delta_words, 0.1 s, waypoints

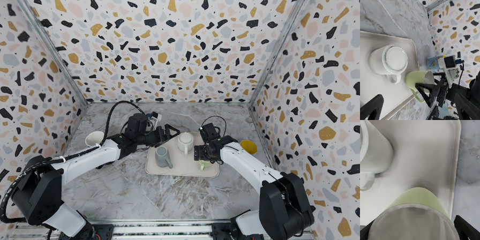R 145 704 367, -1 94 34, 100 0 1, 93. L -26 605 411, 81 44 39, 53 -83 -17, 94. Camera 792, 1 77 64, 100 -2 0

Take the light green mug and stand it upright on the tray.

R up 13 near 6 tipnear 1 open 1 L right 17 down 29 away 15 tipaway 2 tipleft 16 open 1
